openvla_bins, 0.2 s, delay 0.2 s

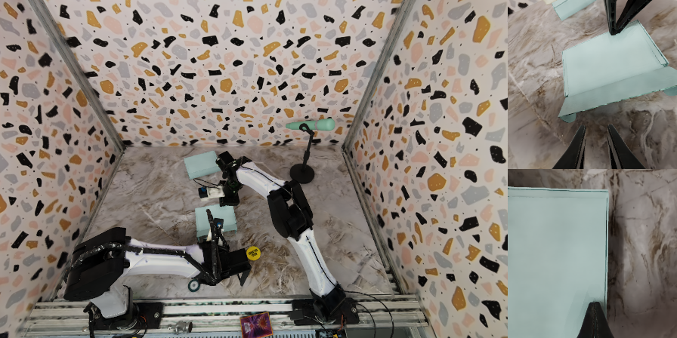R -126 142 939, -40 65 65, -24 -76 61, 0. L -150 252 810, -22 -18 96, 95 17 25, 20. Camera 858, 1 -66 -75

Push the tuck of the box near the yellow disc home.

128 128 128 128 128 128 0 119 132 127 131 126 130 76
